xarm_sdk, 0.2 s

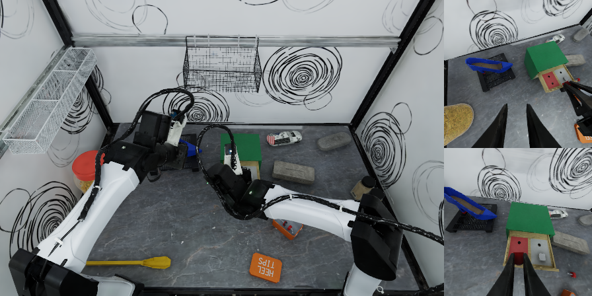R 351 19 203, 88 1 -47, 7 -99 9, 15. L 356 177 285, 66 -24 -71, -34 -94 0, 30. Camera -117 58 861, 64 -1 -76, 0 -100 1
right.set_servo_cartesian([351.1, 18.8, 203.3, 168.7, -61.2, 13.8])
right.set_gripper_position(134)
left.set_servo_cartesian([356.3, 176.5, 284.7, 179.8, -44.6, -19.9])
left.set_gripper_position(275)

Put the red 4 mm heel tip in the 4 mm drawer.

right.set_servo_cartesian([368.0, 21.2, 189.6, 185.4, -66.1, -5.8])
right.set_gripper_position(0)
left.set_servo_cartesian([356.3, 176.5, 284.6, 179.8, -44.5, -19.9])
